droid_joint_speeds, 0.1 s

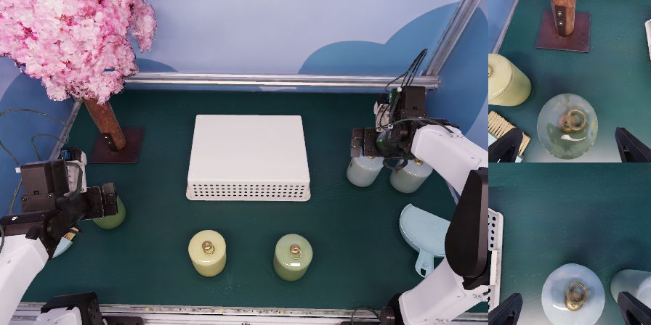R joints -3 94 68 -28 0 -1, 422 -326 125, 56 -3 -83, -5 -100 0, 94. L joints 8 50 30 -26 0 0, 263 343 126, 69 10 -72, 15 -99 0, 94. Camera -104 -6 751, 60 1 -80, 2 -100 0

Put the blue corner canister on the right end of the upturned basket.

[-0.03, 0.08, -0.30, 0.46, 0.01, -0.07, 0.00, 0.00, 0.00, 0.00, 0.00, 0.00, 0.00, 0.00]
